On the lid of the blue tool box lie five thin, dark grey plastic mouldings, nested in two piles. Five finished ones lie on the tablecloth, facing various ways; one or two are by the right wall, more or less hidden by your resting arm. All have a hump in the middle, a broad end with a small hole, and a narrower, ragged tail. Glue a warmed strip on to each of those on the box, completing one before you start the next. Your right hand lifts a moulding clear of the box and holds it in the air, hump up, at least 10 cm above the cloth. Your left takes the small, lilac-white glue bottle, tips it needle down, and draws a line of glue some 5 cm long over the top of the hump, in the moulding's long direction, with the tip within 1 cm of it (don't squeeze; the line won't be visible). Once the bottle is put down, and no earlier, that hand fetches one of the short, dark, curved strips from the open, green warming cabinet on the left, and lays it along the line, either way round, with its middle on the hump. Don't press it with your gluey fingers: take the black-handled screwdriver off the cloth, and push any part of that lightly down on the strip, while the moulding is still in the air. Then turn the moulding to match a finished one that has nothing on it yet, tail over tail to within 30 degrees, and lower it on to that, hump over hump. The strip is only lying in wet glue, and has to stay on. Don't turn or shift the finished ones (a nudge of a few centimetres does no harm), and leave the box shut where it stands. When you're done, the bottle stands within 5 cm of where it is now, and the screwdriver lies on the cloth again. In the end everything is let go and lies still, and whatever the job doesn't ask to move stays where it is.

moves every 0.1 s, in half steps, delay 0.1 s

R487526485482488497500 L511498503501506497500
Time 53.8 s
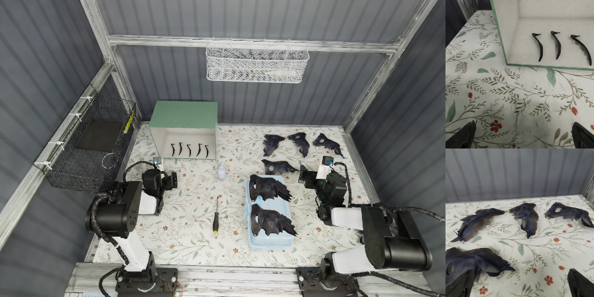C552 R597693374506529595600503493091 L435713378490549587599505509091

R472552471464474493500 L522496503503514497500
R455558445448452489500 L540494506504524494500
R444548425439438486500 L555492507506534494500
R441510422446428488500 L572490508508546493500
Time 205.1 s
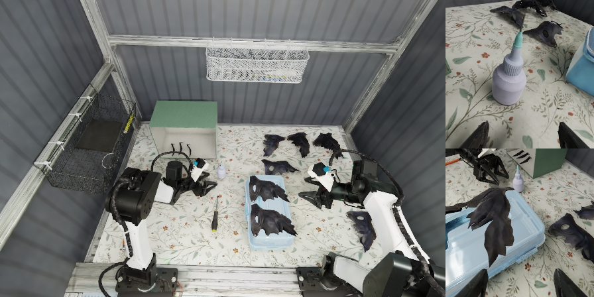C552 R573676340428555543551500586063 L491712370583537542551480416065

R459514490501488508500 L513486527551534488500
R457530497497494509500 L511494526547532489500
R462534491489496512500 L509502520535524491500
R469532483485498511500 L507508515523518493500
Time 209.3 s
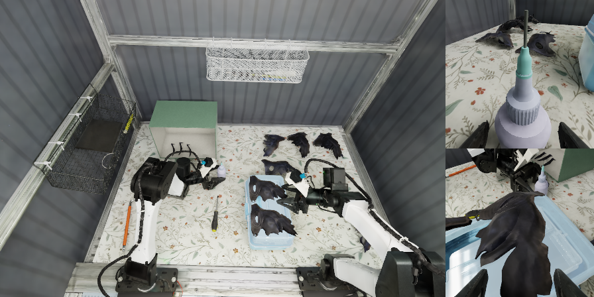C552 R556688339420550533543509590063 L502716381592521534535500406065

R505502509503504497500
R504500505
hold
hold
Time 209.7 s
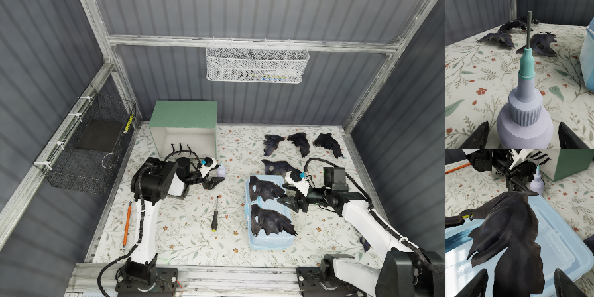C552 R556688340421551535544507589063 L502716381592521534535500406065

hold
R500500500500500500492 L500500500500502500495
R500500500500500500492 L500500500500502500495
R500500500500500500485 L500500500500502500493
R500500500500500500485 L499502498500502500493
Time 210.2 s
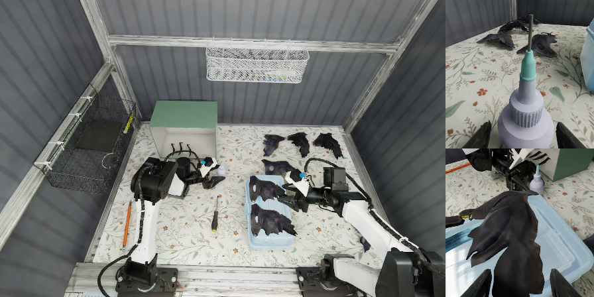C552 R556688340421551535545507589053 L502715381592520535535501406059

R500500500500500500485 L499502496500502500493
R500500500500500500485 L499502496500502500493
R500500500500500500492 L501500497500502500493
R499500498500500500492 L501500497500502500493
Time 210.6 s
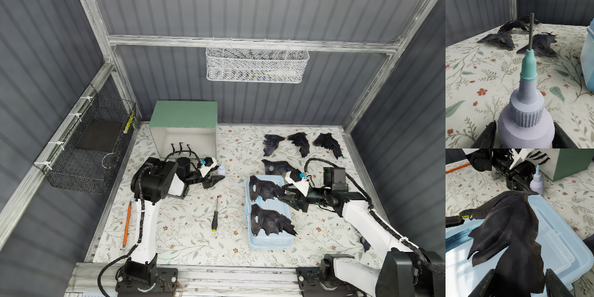C552 R556688341421551535545507589046 L502716381592520534535501406049

R499500498500500500492 L501500497500502500493
L499500498500502500493
L501500497500502500493
L501500497500500500495
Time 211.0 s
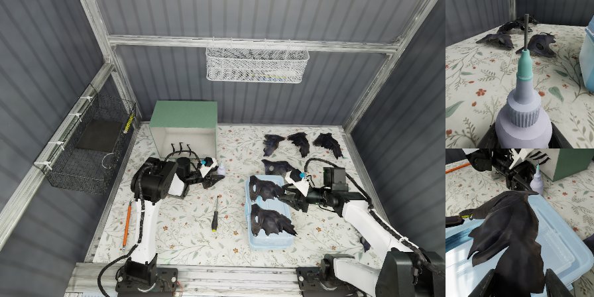C552 R556688341421551535545507589046 L502715381592520534534500406043

L502500499500500500495
R500492494494500500490 L499496498496500501506
R501486489487500500490 L497492497492500502500
R501462496490500501490 L499472496494500502500
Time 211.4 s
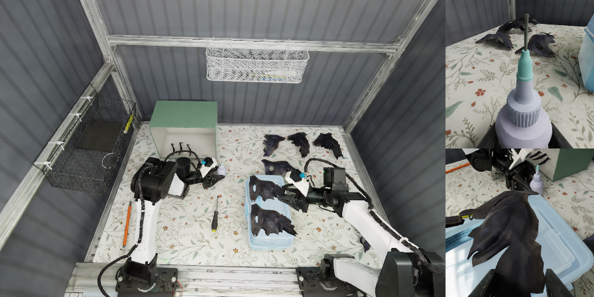C552 R556688340421551535545507589046 L502715381592520533534500406043

R500440506494500500490 L499454496494500502500
R499434517504500501490 L499444498498500501500
R499440521508500499490 L501436502506498500500
R499464511 L501448502508500499500
